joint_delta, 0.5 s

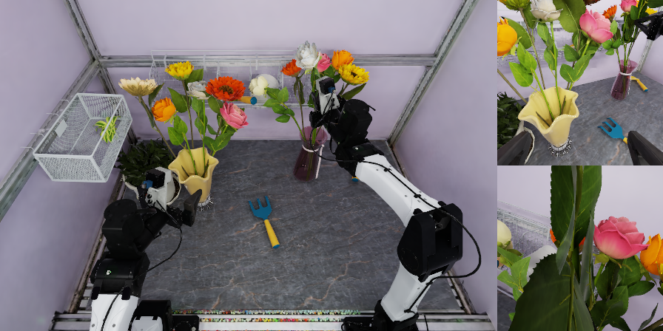R joints 18 103 91 16 -2 -15, 546 -128 393, 94 32 6, 30 -92 25, 4. L joints 0 34 43 -18 23 3, 260 233 324, 90 -40 -15, -40 -92 1, 88. Camera -139 64 889, 64 0 -77, 0 -100 0

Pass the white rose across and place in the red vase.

R470540427557414509496 L500500500500500500501
